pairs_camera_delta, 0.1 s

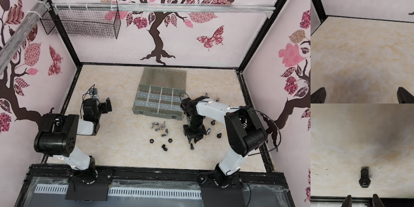R 189 192 887, 0 79 61, 100 -3 4, 24. L -310 -18 977, -8 -55 83, 100 -8 4, 88. Camera 897, 0 -55 -83

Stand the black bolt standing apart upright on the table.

R: position x=+3 y=+13 z=+14 rotation rx=+0.8 ry=+0.0 rz=-1.2 grip=-1 | L: position x=+0 y=+0 z=+0 rotation rx=+0.0 ry=+0.0 rz=+0.0
